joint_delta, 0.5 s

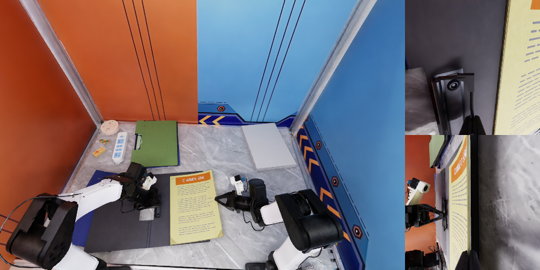R joints 10 98 18 38 -53 46, 265 -123 37, 32 86 -40, 2 -43 -90, 2. L joints -18 95 47 -31 29 -25, 254 132 26, 2 -52 -85, 6 -85 52, 4. Camera -56 -40 835, 65 -2 -76, -2 -100 1

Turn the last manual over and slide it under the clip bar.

R493519496515505487498 L501493492505504501496
